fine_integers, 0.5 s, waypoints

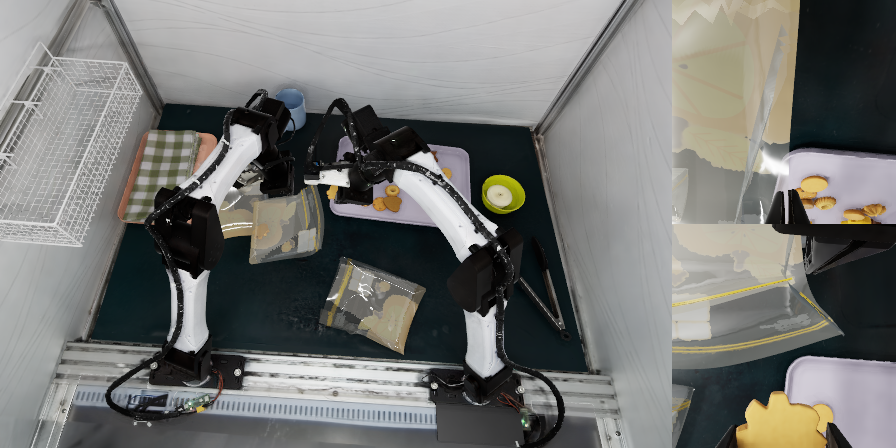R 365 18 199, 16 43 -89, 98 4 20, 43. L 404 141 126, 1 -27 -96, 100 6 -1, 2. Camera -117 14 961, 47 1 -88, 6 -100 2
36495,1765,19924,-19561,-21280,-6593,4256,40413,14077,12571,20163,21366,-2798,209

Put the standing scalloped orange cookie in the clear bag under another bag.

31748,6004,17424,-19065,-21951,-6611,3962,40422,14069,12526,20075,21450,-2769,0
